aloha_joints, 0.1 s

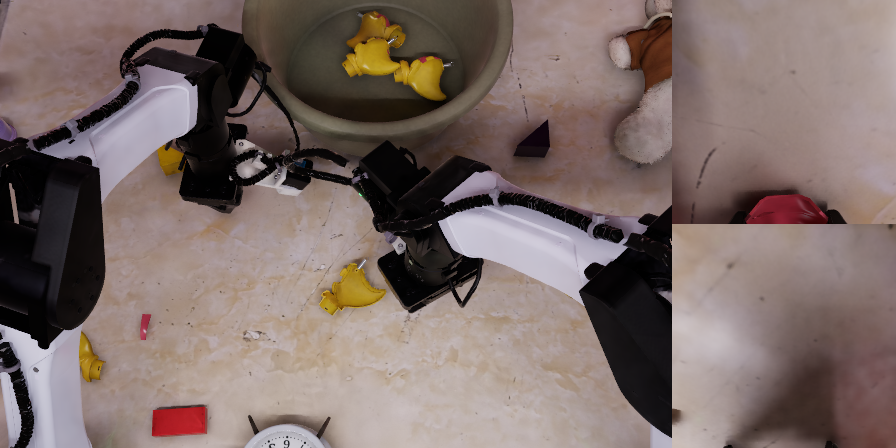R joints 41 115 73 -49 0 11, 263 -71 13, -1 -1 -100, 51 -86 0, 42. L joints -18 125 92 -57 -1 77, 387 181 18, -2 1 -100, -99 10 2, 36. Camera -7 -1 850, 39 4 -92, 2 -100 -4
[-0.316, 2.182, 1.610, -1.003, -0.016, 1.351, 0.38, 0.722, 2.000, 1.282, -0.861, -0.001, 0.187, 0.45]

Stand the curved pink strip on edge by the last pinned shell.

[-0.318, 2.182, 1.610, -0.996, -0.016, 1.349, 0.32, 0.723, 2.000, 1.274, -0.854, -0.001, 0.189, 0.46]
